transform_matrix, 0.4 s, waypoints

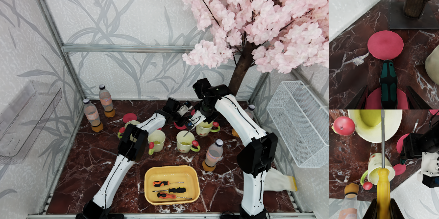R 421 -152 211, 34 -6 -94, 73 65 22, 16. L 561 -91 37, 45 -65 -62, -83 -55 -2, 56. Camera -142 51 886, 67 -1 -74, 1 -100 2
right matrix: -0.593 0.730 0.340 0.421 0.761 0.646 -0.058 -0.152 -0.262 0.224 -0.939 0.211; gripper: 0.016
left matrix: 0.324 -0.834 0.447 0.561 -0.525 -0.552 -0.648 -0.091 0.787 -0.025 -0.616 0.037; gripper: 0.056

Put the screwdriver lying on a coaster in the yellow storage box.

right matrix: -0.516 0.787 0.338 0.365 0.856 0.481 0.188 -0.129 -0.015 0.386 -0.922 0.233; gripper: 0.000
left matrix: 0.349 -0.835 0.425 0.563 -0.540 -0.550 -0.637 -0.099 0.766 -0.008 -0.643 0.020; gripper: 0.057
